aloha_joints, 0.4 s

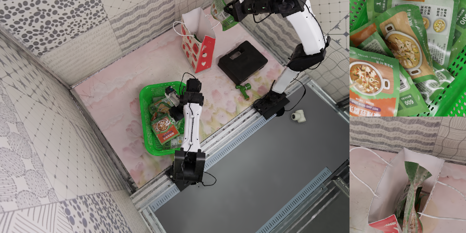R joints 25 97 135 -77 12 9, 378 -166 433, 77 14 -62, 18 -98 0, 3. L joints -41 76 62 -68 -23 -45, 227 193 147, 33 19 -92, 11 -98 -16, 59. Camera -15 389 1033, 24 -19 -95, -59 -81 1
[-0.724, 1.333, 1.084, -1.181, -0.402, -0.781, 0.66, 0.435, 1.692, 2.359, -1.336, 0.207, 0.155, 0.03]

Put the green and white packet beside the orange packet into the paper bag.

[-0.821, 1.223, 0.925, -1.106, -0.706, -0.898, 0.67, 0.312, 1.930, 2.454, -1.149, 0.109, 0.536, 0.00]
